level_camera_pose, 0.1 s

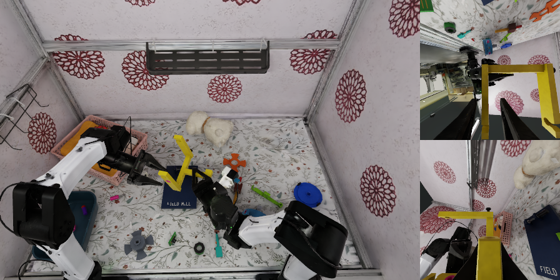R -48 689 436, -45 -2 89, 22 97 13, 16. L -157 652 402, 91 37 -20, 29 -21 93, 39. Camera 900, 0 76 65, 100 0 0
R488672359455498589522597513016 L461663350591537480529479593039

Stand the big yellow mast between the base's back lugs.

R488672359455498589521597513001 L461662349591536479529482594038
